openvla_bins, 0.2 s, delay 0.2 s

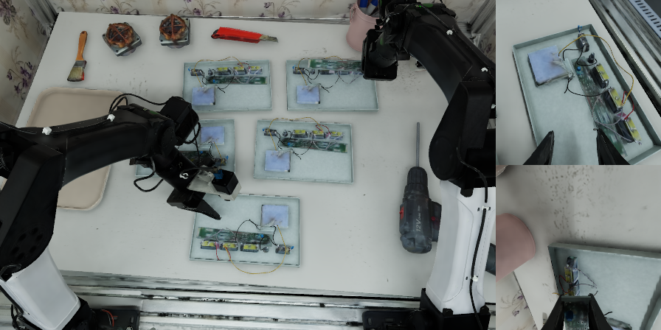R 280 -227 816, 4 2 100, -8 100 -1, 23. L -55 82 697, 62 62 47, -43 78 -46, 39. Camera 718, -1 -42 -91

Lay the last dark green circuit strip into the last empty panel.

128 128 128 127 128 128 34 128 127 128 128 128 128 106
